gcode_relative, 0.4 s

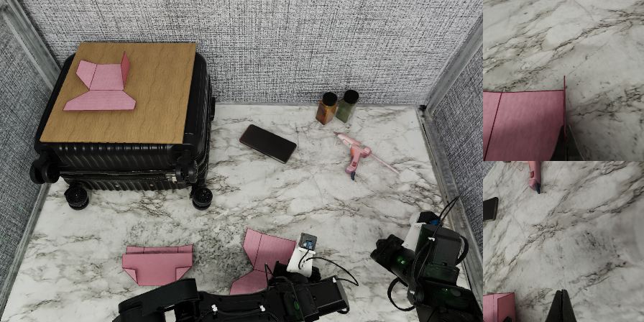R 263 -316 92, 66 11 -74, -38 -80 -46, 0. L 244 -121 28, 75 -11 -65, -23 -97 -11, 0. Camera 2 -10 862, 53 2 -85, 2 -100 -1

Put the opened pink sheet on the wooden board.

T2 G91 G1 X1.9 Y0.7 Z32.2 A0.6 B1.5 C1.5 S0.0
